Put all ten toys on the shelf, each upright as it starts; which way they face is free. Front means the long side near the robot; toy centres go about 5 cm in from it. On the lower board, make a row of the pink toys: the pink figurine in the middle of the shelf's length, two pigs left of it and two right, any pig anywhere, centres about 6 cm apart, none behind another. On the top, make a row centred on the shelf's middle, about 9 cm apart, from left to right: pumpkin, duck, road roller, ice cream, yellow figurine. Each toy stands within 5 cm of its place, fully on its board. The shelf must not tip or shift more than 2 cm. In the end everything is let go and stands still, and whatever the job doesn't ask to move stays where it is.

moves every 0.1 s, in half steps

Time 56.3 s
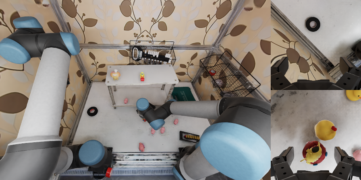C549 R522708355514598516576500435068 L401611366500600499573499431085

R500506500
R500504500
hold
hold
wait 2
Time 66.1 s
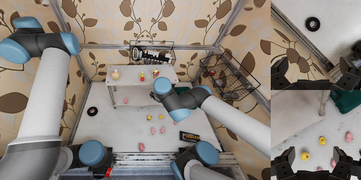C549 R544653358521591535587500450064 L401611366500600499573499431085

R508526486504506499500
R501508496
hold
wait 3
R501518506498502500500
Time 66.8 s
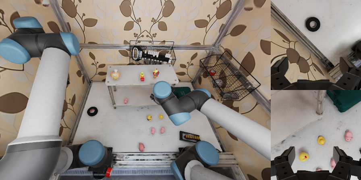C549 R545655357521591536586500449064 L401611366500600499573499431085

R506558521494508503500
R515616540489514508500
R526662546484522511500
R539688538482526513500
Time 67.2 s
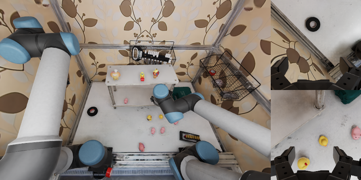C549 R548677363520594527580500440064 L401611366500600499573499431085

R548686518482526513500
R551668501484524513500
R543632489488520510500
R529584489491514508500
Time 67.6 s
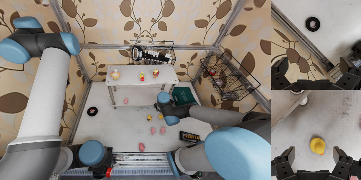C549 R556705364516597516571500430064 L401611366500600499573499431085

R513538492497508505500
R504508499
hold
hold
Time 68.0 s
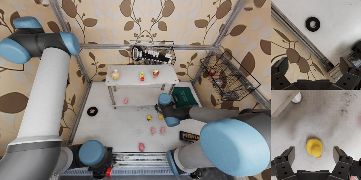C549 R557708363515598515569500428064 L401611366500600499573499431085

hold
R500506500
R500512500
R502514500
R502512500
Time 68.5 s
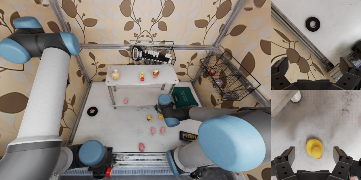C549 R557710363515598515569500428064 L401611366500600499573499431085

R502512500
R500512500
R500512500
R500510500
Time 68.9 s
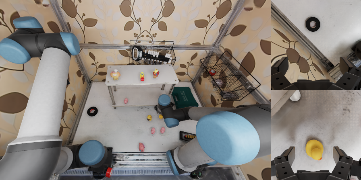C549 R558712364515598515569500428064 L401611366500600499573499431085

R502510500
R502508500
R502508500
R500508500
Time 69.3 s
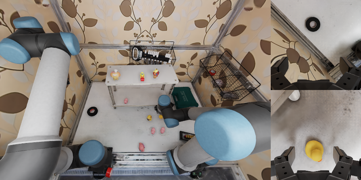C549 R558713364515598515569500428064 L401611366500600499573499431085

R500508500
R500506500
R500506498
R500506498
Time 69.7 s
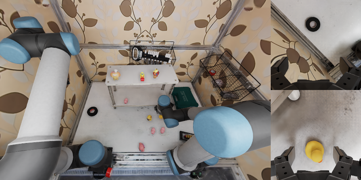C549 R558714364515598515569500428064 L401611366500600499573499431085

R502508498
R502506500
R500508500
R500506500
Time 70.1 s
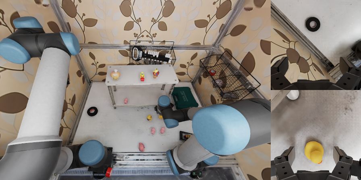C549 R558715364515598515569500428064 L401611366500600499573499431085

R500508500
R500506500
R500504500
hold
